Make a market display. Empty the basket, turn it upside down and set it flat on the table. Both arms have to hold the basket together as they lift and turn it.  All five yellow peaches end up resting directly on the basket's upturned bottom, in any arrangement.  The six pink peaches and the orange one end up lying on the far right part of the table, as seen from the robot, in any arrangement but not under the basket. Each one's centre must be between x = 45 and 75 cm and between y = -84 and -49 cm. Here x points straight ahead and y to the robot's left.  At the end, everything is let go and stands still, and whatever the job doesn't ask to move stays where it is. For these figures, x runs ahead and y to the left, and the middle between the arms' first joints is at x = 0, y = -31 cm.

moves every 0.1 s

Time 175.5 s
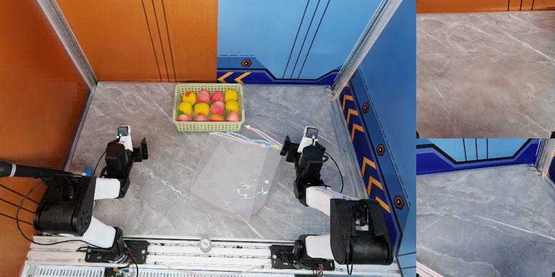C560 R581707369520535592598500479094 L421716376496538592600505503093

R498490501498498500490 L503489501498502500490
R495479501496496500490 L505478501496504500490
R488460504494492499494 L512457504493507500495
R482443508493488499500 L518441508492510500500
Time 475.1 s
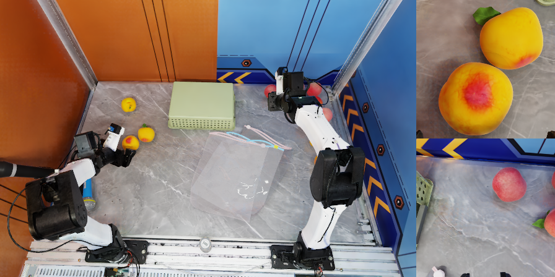C560 R560694407495572569600500508022 L414724371530570565592497461087

L498511522499497503500
L497507521501497503500
L497506520502497502500
L498507520502498502500
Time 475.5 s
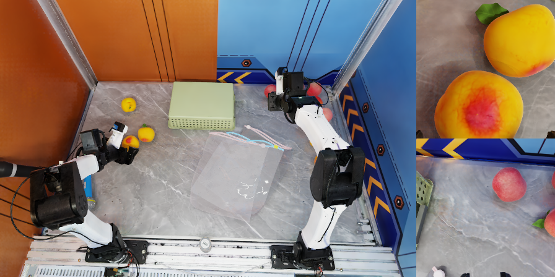C560 R560694407495572569600500508022 L415728375528571564592497462087

L498505517502498502500
L498504516502498502500
L499503517502499502500
L500504517
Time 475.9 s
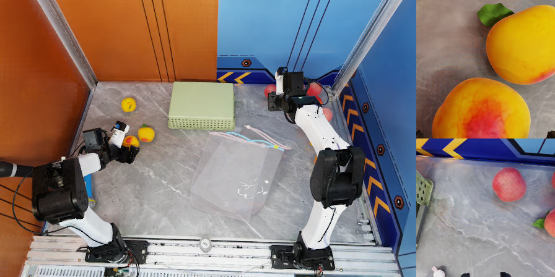C560 R560694407495572569600500508022 L415729377528571564593498462087

L500505517
L500506515
L499504514
L498502512
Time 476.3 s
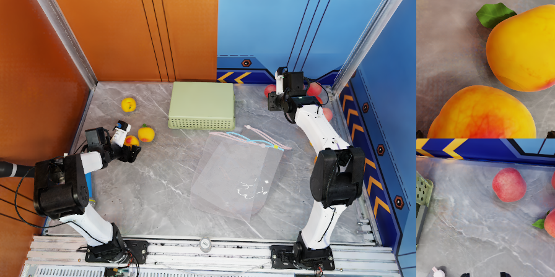C560 R560694407495572569600500508022 L416731378528572564592498462087

L498500511502498501500
L498499511502498501500
L498500510
L499500510
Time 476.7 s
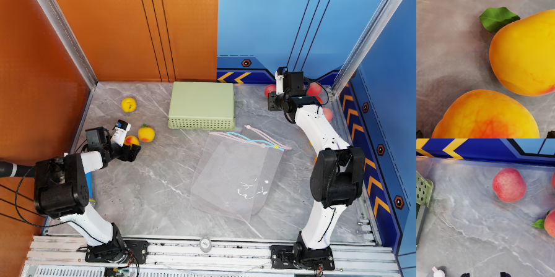C560 R560694407495572569600500508022 L416731379527571565593498463087

L499501508
L499501505
L499500502
hold
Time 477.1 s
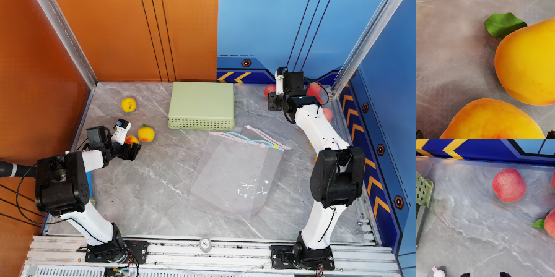C560 R560694407495572569600500508022 L415731381526571566593499464087

hold
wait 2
L500500500500501500495
L500500500500501500495
L500500500500501500492
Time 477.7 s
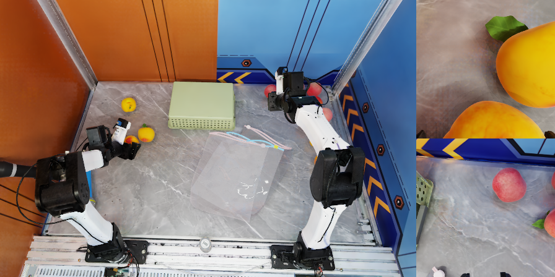C560 R560694407495572569600500508022 L415731381526571566593500464082

L500501499500501500492
L501502498500501500492
L501502498500500500492
L501502498500500500492
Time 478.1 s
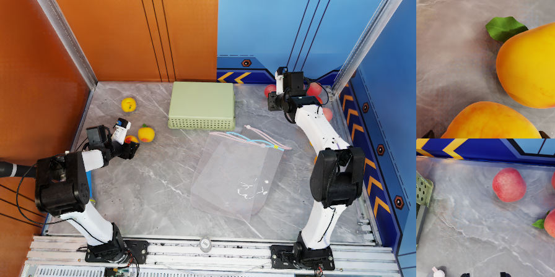C560 R560694407495572569600500508022 L415731381526570566593500464070

L500502498500500500492
L500502498499500500492
L500502498499500500492
L501502498499500500492
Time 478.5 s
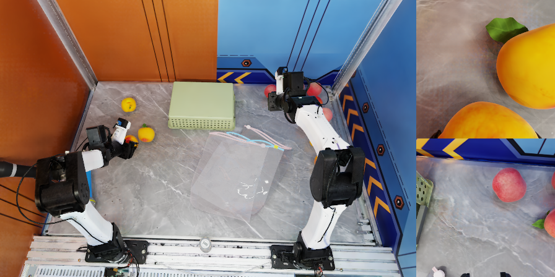C560 R560694407495572569600500508022 L415731382526570566593500464060

L501502498499500500492
L500502498499500500492
L500502498499500500495
L500502498499500500495
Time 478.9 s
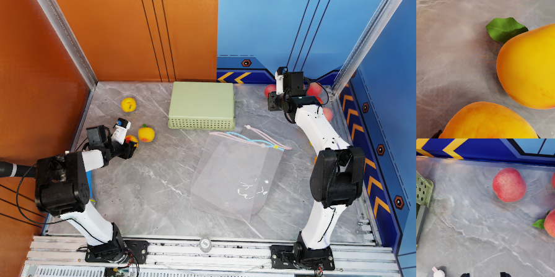C560 R560694407495572569600500508022 L415731381526570566593500464059

L501502498499500500506
L500502498
L500501498
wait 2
L500491499
L500482499
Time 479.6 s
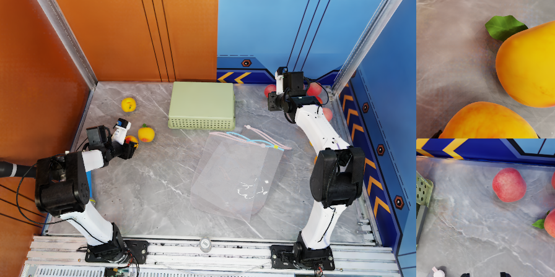C560 R560694407495572569600500508022 L415731381526571566593499464059

L500465499
L500449501501501500500
L505431508503501500500
L511422514504501500500
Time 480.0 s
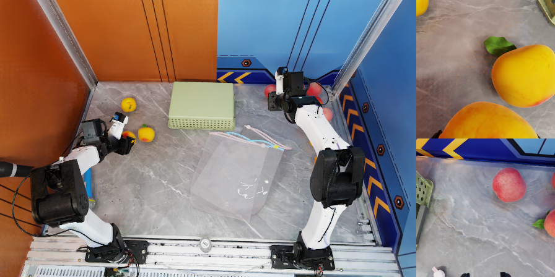C560 R560694407495572569600500508022 L416718382527571565593499463059

L529430521503501499500
L542442525
L543459524
L536469523499497499500
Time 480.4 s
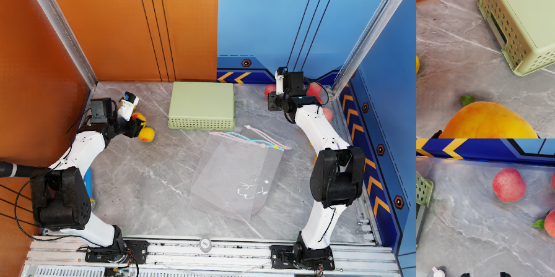C560 R560694407495572569600500508022 L431701389531568566590501457059

L528477523498495499500
L517485518498495499500
L517481520499494499500
L522477522501495499500
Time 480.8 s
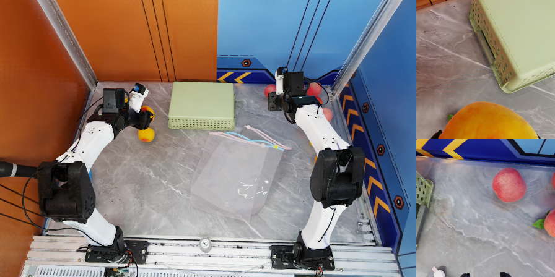C560 R560694407495572569600500508022 L439698395529571564591500458059

L530472527502496499500
L523476522502497499500
L522477521502496498500
L522479522501496499500
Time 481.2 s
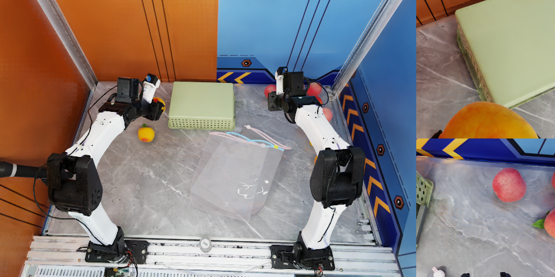C560 R560694407495572569600500508022 L448693400530570565590500457059

L528476526501496499500
L523478522502497499500
L525482520501497498500
L525484521501496499500
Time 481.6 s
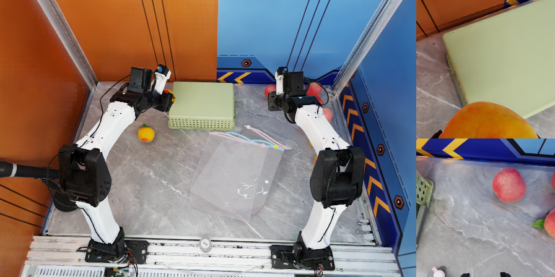C560 R560694407495572569600500508022 L458688407531570565590500457059

L529484526501496499500
L532486527502496499500
L534488526501497498500
L530490524501497499500
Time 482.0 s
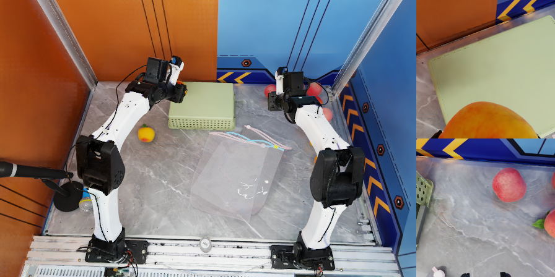C560 R560694407495572569600500508022 L470686415531569565590500456059

L530492525501496499500
L530493524501496499500
L529494523501496499500
L529502521502497498500
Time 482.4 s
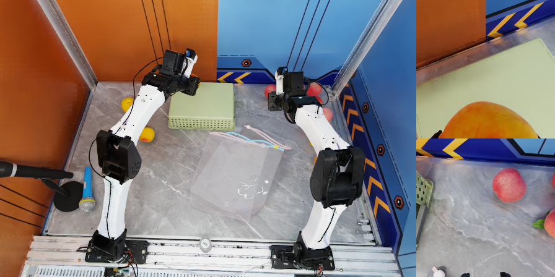C560 R560694407495572569600500508022 L482686423532568566590501456059

L527510520502497498500
L517509514501496499500
L512514513501496499500
L508518510500497499500
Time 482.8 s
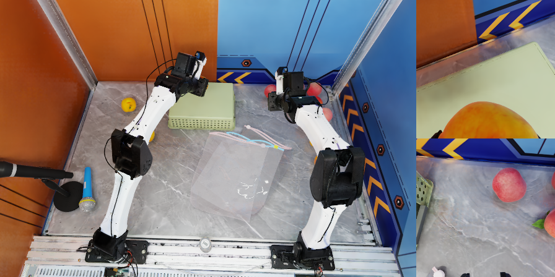C560 R560694407495572569600500508022 L488693426531569565590500456059

L507520510502497499500
L507523511503497498500
L507520510504498498500
L506513510504498498500
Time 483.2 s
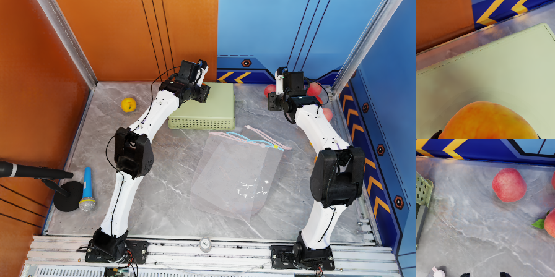C560 R560694407495572569600500508022 L489704426530572563590500456059

L504504511505497498500
L503499510504497498500
L503502508503498498500
L503505507502498498500
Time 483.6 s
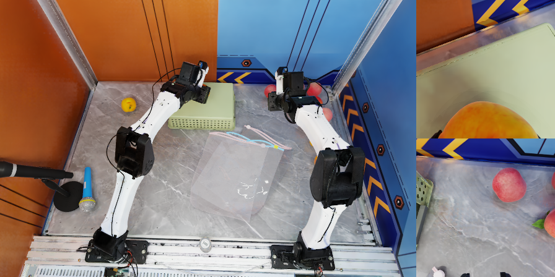C560 R560694407495572569600500508022 L490705427530571564590501457059

L503503507502498498500
L503504506502498499500
L502505506
L502504506501498499500
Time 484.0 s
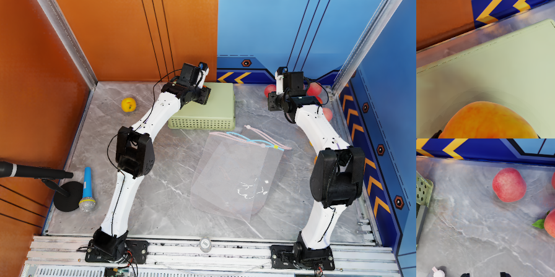C560 R560694407495572569600500508022 L490707427530572563590501457059

L502503506
L502502506
L502498506502498498500
L502496506502498498500
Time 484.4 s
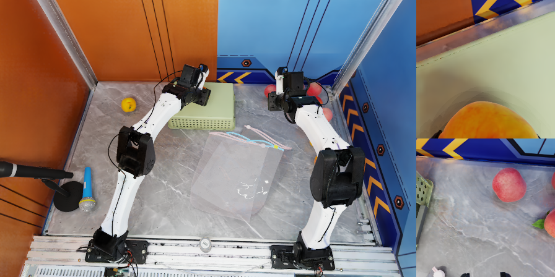C560 R560694407495572569600500508022 L490709427529573562590501457059

L502497506502498498500
L502497506502498498500
L502497506502498498500
L502497506502498498500
L502497506502498498500
L502497505502498499500
L502497504
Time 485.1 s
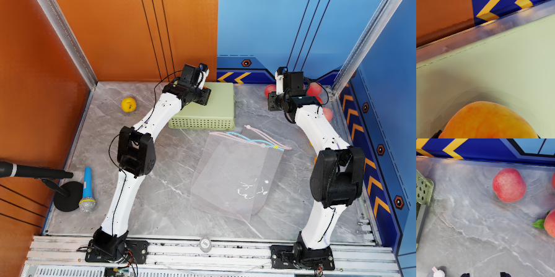C560 R560694407495572569600500508022 L490709428529572563591500458059

L501497503
L500498502
L500498501
L500498501
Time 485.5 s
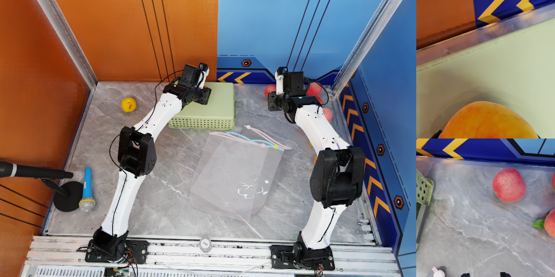C560 R560694407495572569600500508022 L490709428529571564591500459059

hold
hold
hold
R507502491500502500540 L501499499500500500529
R514504483500504500540 L500499499500500500529
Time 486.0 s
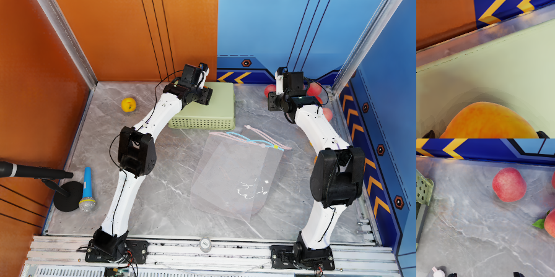C560 R560696407495573568600500508051 L490709429529571564591500459079

R521506472501506500540 L500499499500500500516
R529499466503508500526
R530489470506509500517
R530486472508509500500 L499494497
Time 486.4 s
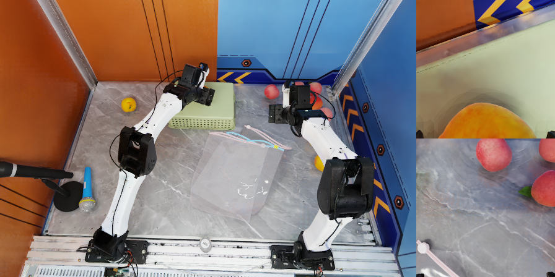C560 R567700395499575567600499502086 L491709429529571564591500459087

R530490471508510500500 L498489495
R531497467506510500500 L497484493
R525496475505508500500 L497483493
R525495476506508500500 L496478491
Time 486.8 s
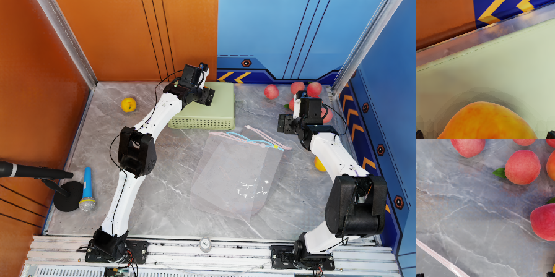C560 R574701386505573568600498495086 L491709428529571564591500459087

R526495474506509500500 L495471490
R530499467505510500500 L495464489
R525497474505508500500 L496461490
R524497475505508500500 L496454492503499498500
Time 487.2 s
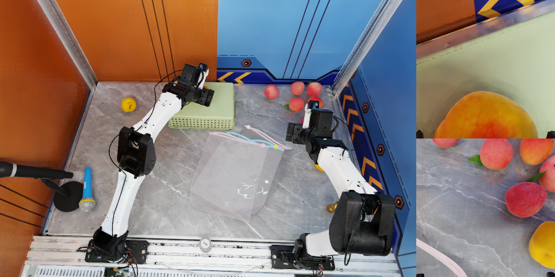C560 R583701376511571569599498487086 L490708427528573562591500459087

R525499472505508500500 L496449493504497498500
R528502466504509500500 L495446493504496498500
R523500472504508500500 L495450493504497499500
R522500474504507500500 L487459485503497499500
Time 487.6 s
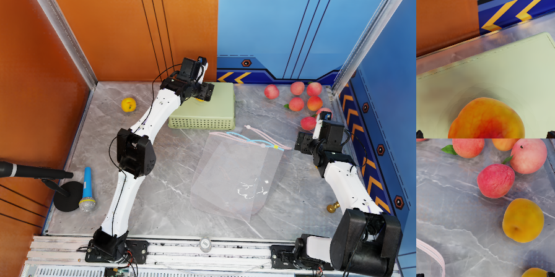C560 R590703366517570569598499478086 L489699427527571565592500461087

R523504473504507500500 L479470477502496499500
R528509466503508500500 L472474472502495499500
R520506474503506500500 L479469483506496498500
R516509481504504499500 L477471486508496497500
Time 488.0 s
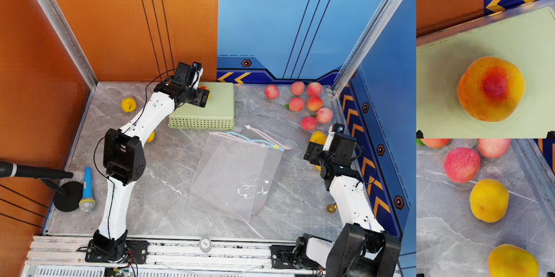C560 R599705357524569568595499468086 L484698417524574563593501463087

R514514485504504499500 L470479484508495497500
R517521483504505500500 L462487477506494498500
R514514487504504500500 L470482485507495497500
R512512494505504499500 L473478487508495497500
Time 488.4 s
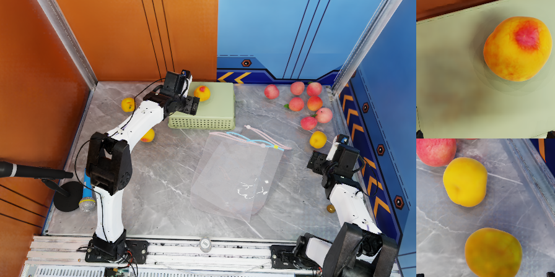C560 R604713351528570566593499462086 L474701410521574564594501467087

R511514499506503498500 L472479484509495497500
R513523497505505499500 L466486476507495498500
R510521497504504499500 L472485483506495498500
R506510499504502499500 L472483485507495498500
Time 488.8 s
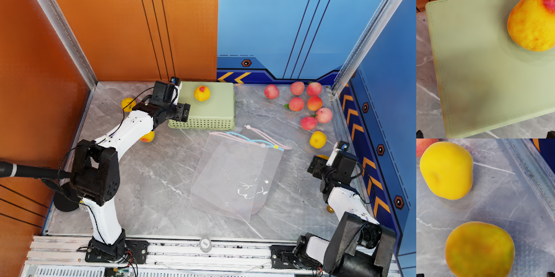C560 R606720350530569566591499459086 L465701403519572567596501471087

R504497503505501498500 L471485483507495497500
R503496502504501499500 L465492474506495498500
R502499500 L472489481506496498500
R501500498 L474487483507496498500
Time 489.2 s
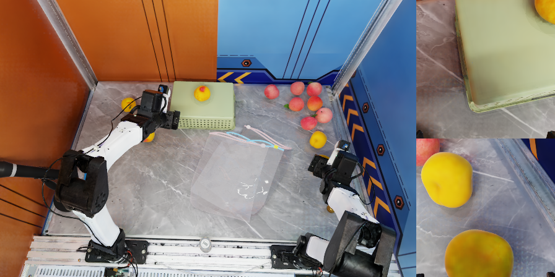C560 R607718351531566568591499459086 L456703396516571569597501476087

R501501498 L474488481507496498500
R500502498 L467494474505496499500
R499501498 L473491481505497499500
L475492482506497499500
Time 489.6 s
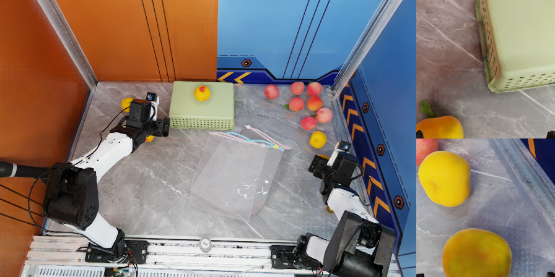C560 R607719350532566568591499458086 L447704389513569571598501482087

L474496481506498499500
L469502474504497499500
L476498482504498499500
L480502487505499500500
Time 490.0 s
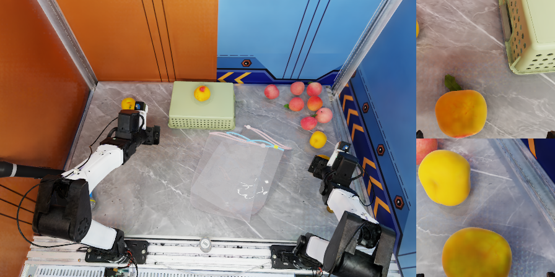C560 R607719350532566568591499458086 L437708382509569572599500488087

L484507490506499500500
L482513488505499500500
L487505493505500500500
L491499499506500500500
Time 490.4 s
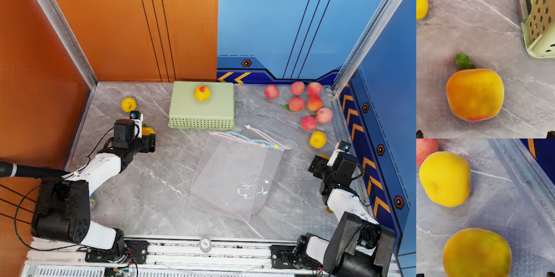C560 R607719350532566568591500458086 L432715379506569572600500491087

L495497502507501500500
L495502501505501500500
L494505500504500500500
L495505500
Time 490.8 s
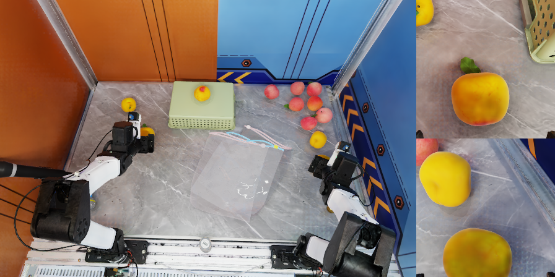C560 R607719350532566568591500458086 L431716379506566575600500492087

L496507499
L495509499
L495509499
L495509498501500500500
